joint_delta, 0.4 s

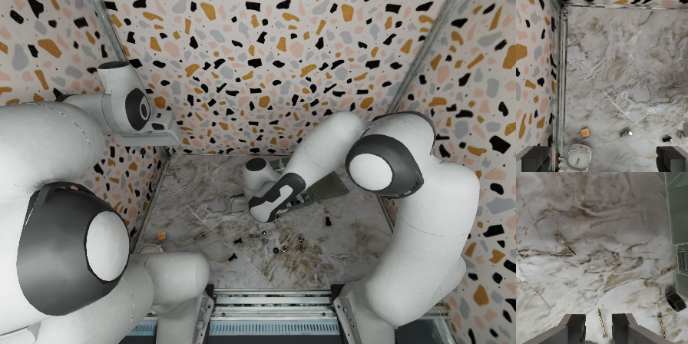R joints 27 24 18 -135 -15 156 90, 340 69 86, -2 0 -100, 22 -97 -1, 20. L joints 5 -27 8 -141 4 114 54, 390 406 383, -1 0 -100, 3 -100 0, 78. Camera -131 68 894, 65 -1 -76, 0 -100 1

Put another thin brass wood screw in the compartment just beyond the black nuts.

R502458523423458540429500
